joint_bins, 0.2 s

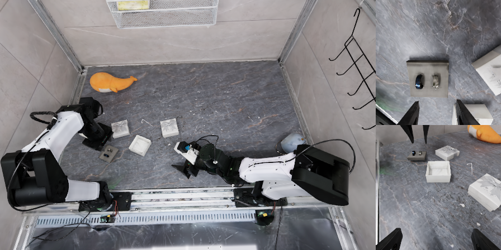R joints 65 73 15 32 0 1, 147 6 88, 38 81 -44, 90 -43 -1, 83. L joints 3 80 52 -63 0 -62, 218 317 73, -2 0 -100, 90 -43 -1, 46. Camera -122 -36 829, 49 1 -87, -3 -100 -2

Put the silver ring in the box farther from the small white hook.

128 128 128 128 128 128 229 128 128 128 128 128 128 118
